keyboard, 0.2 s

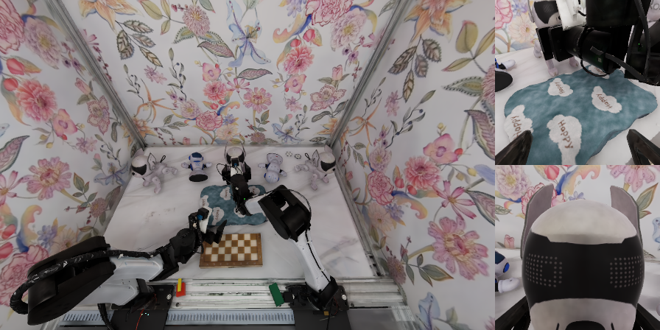R -60 687 569, -13 7 99, 99 -2 13, 89. L -135 701 310, 45 29 84, 88 0 -47, 96. Camera 796, 0 77 64, 100 0 0

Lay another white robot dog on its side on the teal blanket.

R> w4
